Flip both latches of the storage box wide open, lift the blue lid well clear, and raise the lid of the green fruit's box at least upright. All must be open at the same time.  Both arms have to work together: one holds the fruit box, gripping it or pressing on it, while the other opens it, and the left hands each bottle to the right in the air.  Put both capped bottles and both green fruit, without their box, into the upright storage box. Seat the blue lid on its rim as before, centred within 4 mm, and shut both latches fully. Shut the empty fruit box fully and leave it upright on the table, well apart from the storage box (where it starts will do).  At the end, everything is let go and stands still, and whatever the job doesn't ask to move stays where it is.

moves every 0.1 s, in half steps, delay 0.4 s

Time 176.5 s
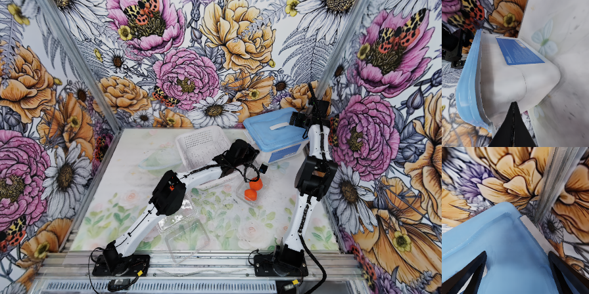C550 R606666438506563578597514482094 L548682399573535559473594478000

R418392406510482481500 L469422511502494504500
R423390413518480478500 L475400513500494504500
R427388417522480476500 L479388510501494506500
R434392420524480476500 L502408504502496502500
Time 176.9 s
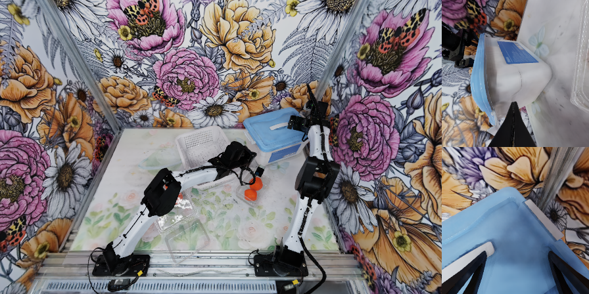C550 R600667429503568573598513484094 L545680395574535558473594478000

R439390430528480475500 L522442498502498502500
R451386453534482475500 L543484492502500504500
R463376474539484472500 L559524488498500504500
R484370502548488473500 L553568491493498511500
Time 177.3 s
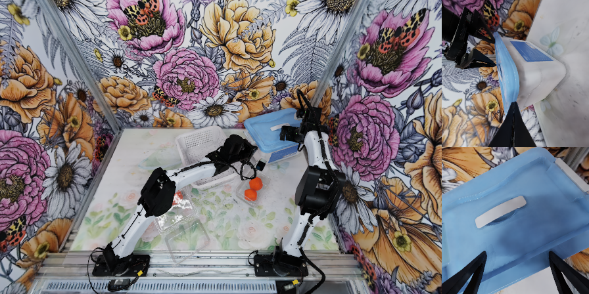C550 R583667406495578562599512493094 L545664396575529559477596481000

R498374518550490473500 L536596496488496517500
R512382535550494475500 L509590507488492519500
R517384547550496477500 L495566515490490517500
R517384553552498477500 L486546520493490513500
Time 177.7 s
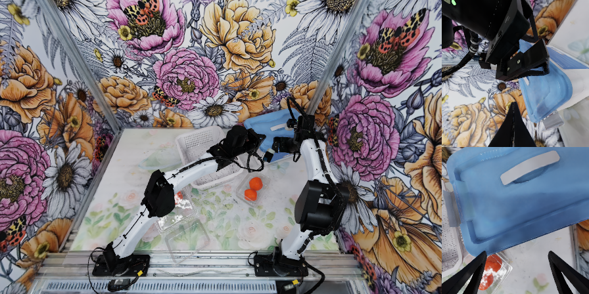C550 R572667391490583554599511501094 L554650394580517558486599490000

R520382554554498478500 L486544520493490513500
R520382556554498478500 L488546519493490513500
R520382556554498478500 L488546519493490513500
R518386557554498478500 L488544519493490513500
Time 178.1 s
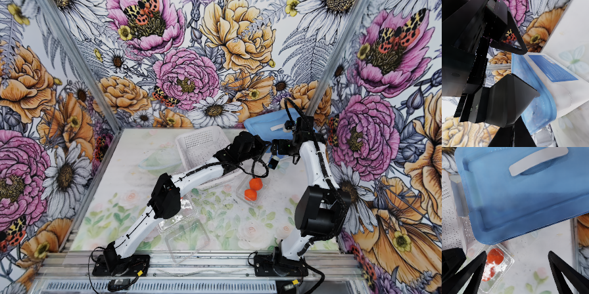C550 R571666388490584553599511502094 L557656392581521555483598488000

R516398557549498483500 L489540515493492511500
R514420557541500488500 L491528511495494507500
R511444553533500493500 L493510509
R508464543526500495500 L496498504
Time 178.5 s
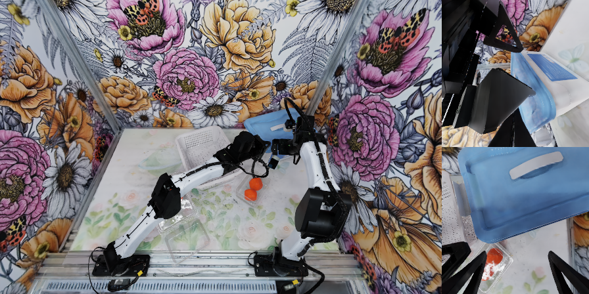C550 R572662388493582557600506504094 L557658392579523557481597487000

R505474534518500498500 L500492502
R505482526514500499500 L502492498
R502488518510500499500 L504492498
R501494514506500499500 L502496498
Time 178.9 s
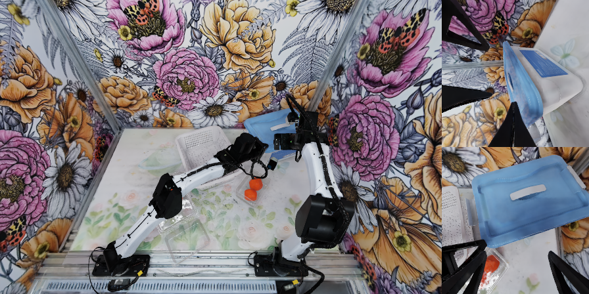C550 R573654392496575567600501505094 L555662394576528559477596484000

R501500508 L504496498
R500504502 L502496498
R500506500 L502496498
R500506500 L502496498
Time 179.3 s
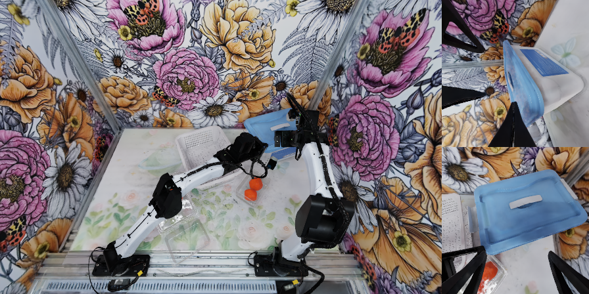C550 R574651395497570571600500505094 L555662394576528559478596484000

R500506500 L502496498
R500506500 L502496498
R500506500
R500504498
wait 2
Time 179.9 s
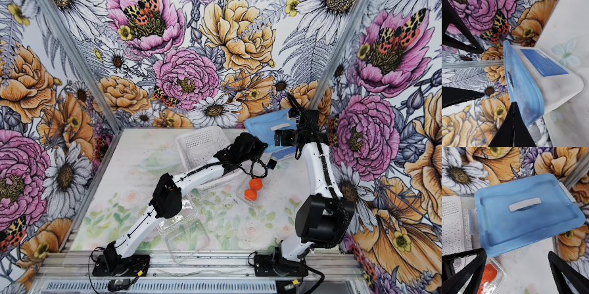C550 R574651396497570572600500505094 L555662394576528559478596483000

hold
hold
R524514504504490502500
R551526509510482503500
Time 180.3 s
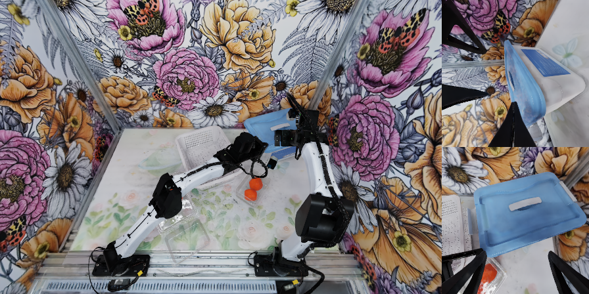C550 R574652396497570571600500505094 L555661394576527559479596484000

R561534512512478503500
R570546515514472503500
R560546520516464500500
R550538521518462500500
R552538519518462502500
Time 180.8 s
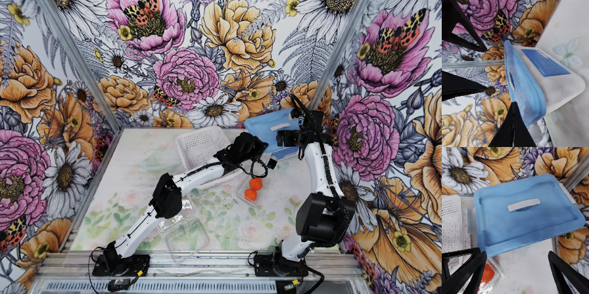C550 R578652396494569573600500508094 L555661394576527559479596484000

R550538517520462502500
R546530518520464502500
R530528519520470500500
R510522519518476498500
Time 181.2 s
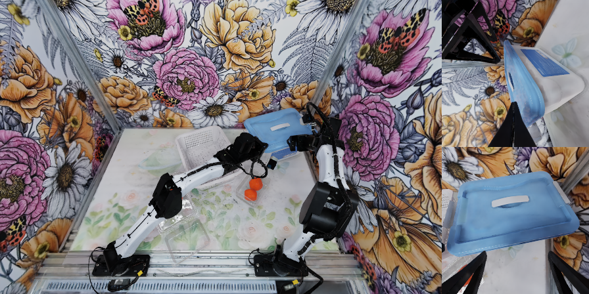C550 R591660398485565574598501518094 L555662394576527559478596484000

R497516514516482498500
R493520511510488499500
R493528507506492501500
R492536505502494504500
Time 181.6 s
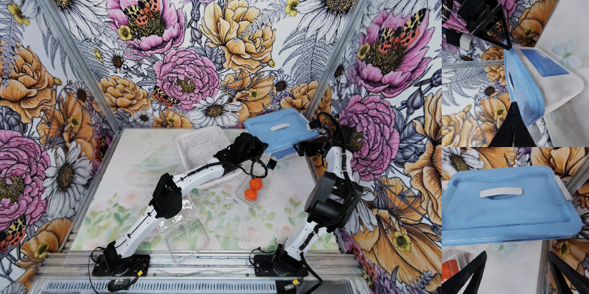C550 R600668400475561575595502530094 L555662394576527559478596484000

R490540503500496504500
R488532505
R487524509
R485518512
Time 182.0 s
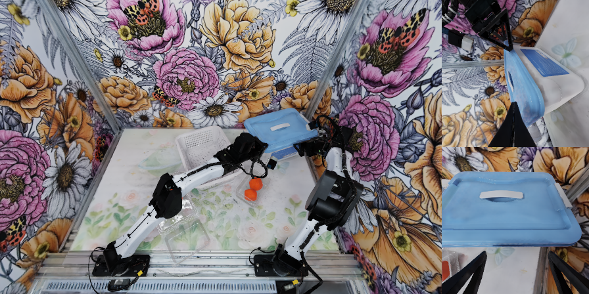C550 R600669402473558577594498534094 L555662394576527559478596484000

R485516510
R487514509
R491510509
R493510507
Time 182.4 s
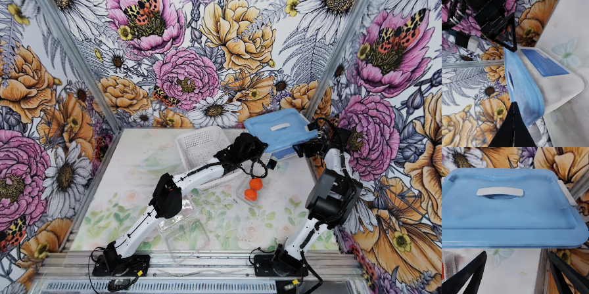C550 R600671404472557577594498535094 L555662394576527559478596484000

R493510507
R492510505
R492510505
R492510505
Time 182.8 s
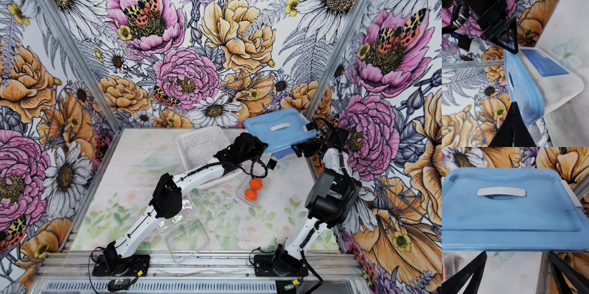C550 R599672404472557577593498535094 L555662394576527559478596484000

R494510505
R496510502
R498508500
hold
hold
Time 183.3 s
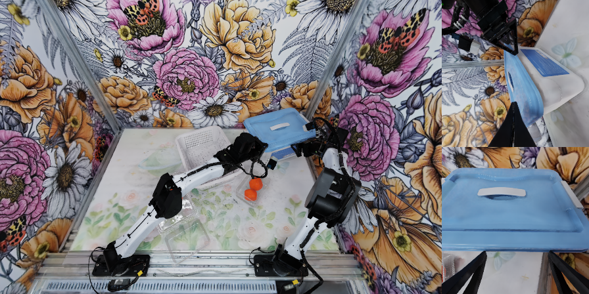C550 R599672405471557577593499536094 L555662394576527559478596484000

R500496498
R500496498
R500496498
R500496498
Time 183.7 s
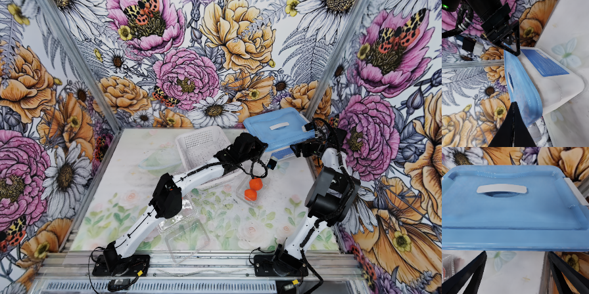C550 R598674405471557577593500536094 L555662394576527559478596484000

R500496498
R500496498
R500496498
R500496498
R503492490
R504486481
R504454480 L500518498500500502500
R502420480 L500538496498502504500
R483400492500498496500 L500544496
R466390501499496490500 L500528500
R421416514490496485500 L502528498
R380448526480496482500 L502540498
R357474532476498478500 L502540498
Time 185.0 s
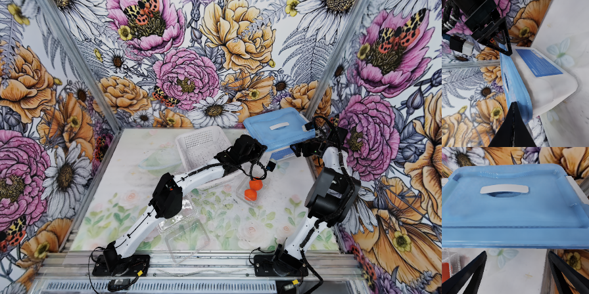C550 R598668405470558575593502536094 L555667394576529558477596482000

R363484536476504476500 L500538498497500506500
R379500538477510472500 L498540498495500509500
R390516545477514472500 L498540498495500509500
R394538547477514468500 L498540498495500509500
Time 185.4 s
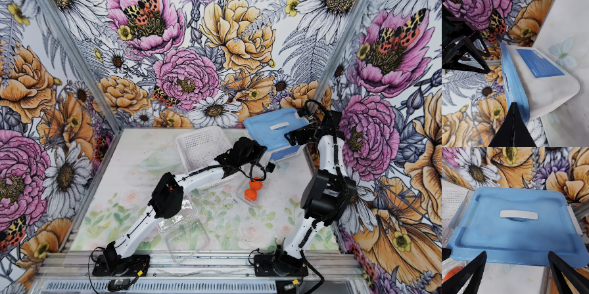C550 R583656409469561573591496542094 L555667394577525559480597485000

R396548547476514464500 L498540498495500509500
R417556538482514462500 L498538498493500509500
R439562530486514461500 L498538498493500511500
R475562515488514465500 L498538498493500511500
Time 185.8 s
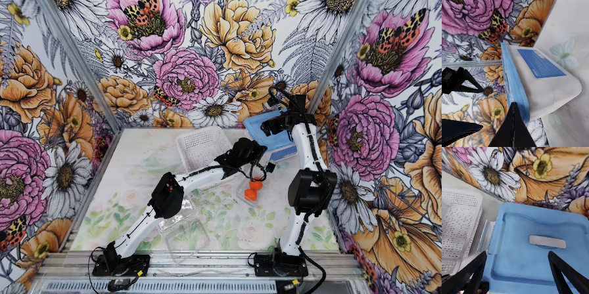C550 R553651418475570567587487547094 L555667394577524559481597486000

R499552514495514470500 L498536498493500511500
R517532510498512478500 L496536498493500509500
R523520510501512486500 L498534498495500509500
R519516510501508490500 L498530498495500509500
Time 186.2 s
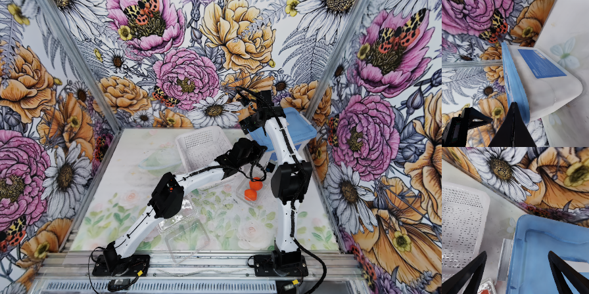C550 R536657423484576563585478549094 L555667394577523559481597486000

R515516509499506492500 L498530498495500509500
R511514509499506494500 L498528498495500507500
R511512509499506494500 L498528498495500507500
R509512509500504496500 L498528498495502507500
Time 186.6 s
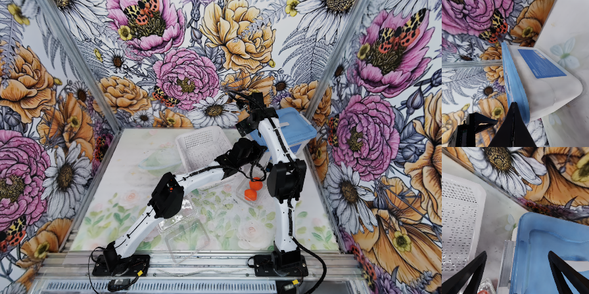C550 R536661423492578562584472546094 L555667394577523559481597486000

R505508508 L498528500495500507500
R503500506 L498526498497500506500
R500494504 L500526498497500506500
R500492504 L498526498497500506500
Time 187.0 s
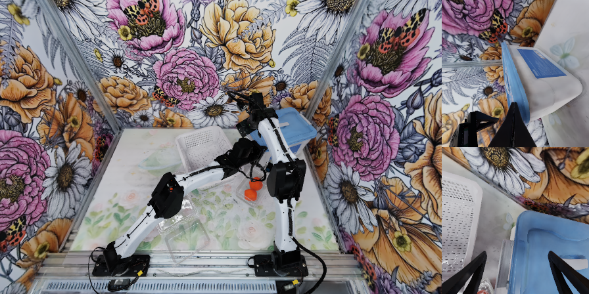C550 R537662424495579561584470545094 L555667394577524559481597486000

R500492502 L498526498497500506500
R500494502 L498526498497500506500
L498526500495500507500
L498526500495500507500
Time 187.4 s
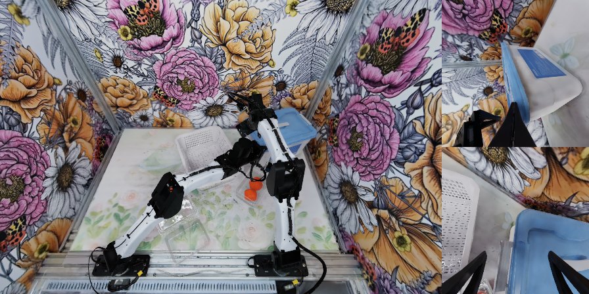C550 R537664424496579561584470544094 L555667394577524559481597486000

L498526498494500505500
L500526498496500504500
L500526500
R502510500 L498526500
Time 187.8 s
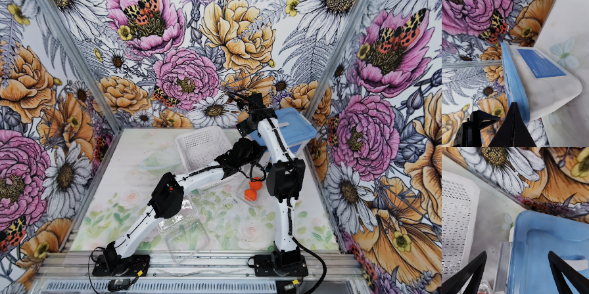C550 R537663424496579562584469544094 L555667394577524559480597486000

R504522502 L498526500
R506532501 L498526500
R506540497 L500526500
R506530497 L500526500
R508520499 L500526498
R508502499 L498526500
